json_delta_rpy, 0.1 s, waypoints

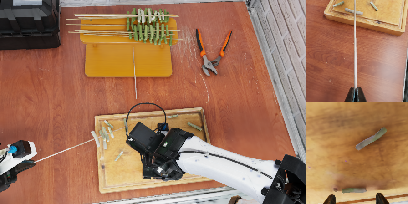R 145 -113 47, 0 0 -100, -7 -100 0, 46. L 161 226 105, 26 -65 -71, -93 -38 0, 1. Camera -4 -5 872, 40 -11 -91, -5 -99 10

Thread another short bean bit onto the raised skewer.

{"right": {"position": {"x": 0.2, "y": 2.3, "z": -11.8}, "rotation": {"roll": -0.3, "pitch": 0.3, "yaw": 0.0}, "grip": 0.53}, "left": {"position": {"x": -0.1, "y": 0.0, "z": -0.1}, "rotation": {"roll": 0.0, "pitch": 0.5, "yaw": 0.0}, "grip": 0.00}}
